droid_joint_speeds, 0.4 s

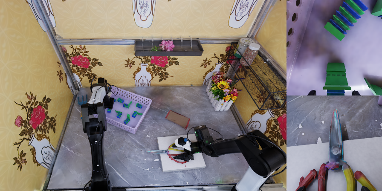R joints 27 101 32 17 -53 -44, 224 -44 42, -3 87 -49, 100 2 -2, 61. L joints 10 139 120 -59 3 11, 512 383 44, 19 0 -98, -3 -100 0, 41. Camera -147 113 910, 67 3 -74, 4 -100 0

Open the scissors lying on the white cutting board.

[0.00, 0.00, -0.01, 0.00, 0.00, -0.01, 0.32, 0.00, 0.01, 0.02, -0.01, 0.01, 0.00, 0.56]
